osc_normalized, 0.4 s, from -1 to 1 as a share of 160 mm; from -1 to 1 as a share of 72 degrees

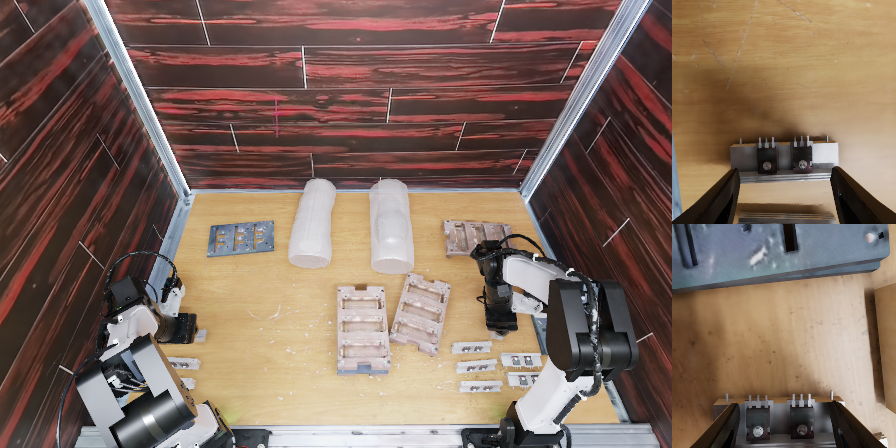R 273 -357 25, -9 -33 -94, -98 18 3, 62. L 240 439 47, 33 -1 -94, 1 -100 2, 62. Camera -111 57 890, 63 0 -78, 0 -100 -1

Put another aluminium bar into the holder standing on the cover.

[0.000, 0.000, 0.000, 0.000, 0.000, 0.000, -0.39, 0.040, 0.002, -0.029, 0.002, -0.015, 0.003, -0.40]
